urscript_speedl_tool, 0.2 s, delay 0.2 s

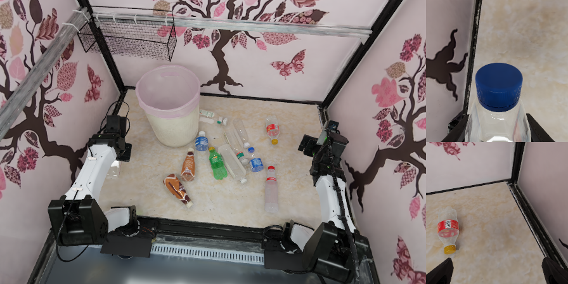R 426 727 470, 29 49 82, 94 0 -33, 89. L -377 781 436, -40 86 32, 92 39 8, 52. Camera 935, 1 84 54, 100 -2 0

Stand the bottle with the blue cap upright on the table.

speedl(in_tool([0.000, 0.000, 0.000, 0.00, 0.00, 0.00]), a=5) # right
rq_move(0) # right
speedl(in_tool([-0.013, -0.009, 0.020, 0.40, 0.56, -0.71]), a=5) # left
rq_move(222) # left
